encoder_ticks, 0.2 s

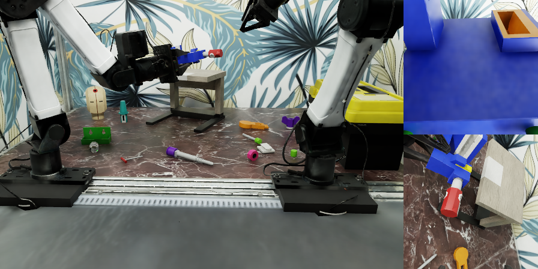R joints 16 66 85 -61 -25 -67, 266 -153 355, 51 61 -61, 82 -13 56, 41. L joints -49 82 28 62 -11 -96, 295 10 259, 77 -63 12, 0 19 98, 26. Camera -658 -73 354, 95 4 -32, 4 -100 0
2235,2799,3013,1354,1759,1283,41,1488,2979,2367,2750,1926,952,26

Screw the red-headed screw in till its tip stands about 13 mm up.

2187,2766,2881,1537,1605,1158,42,1487,2979,2367,2750,1926,952,0
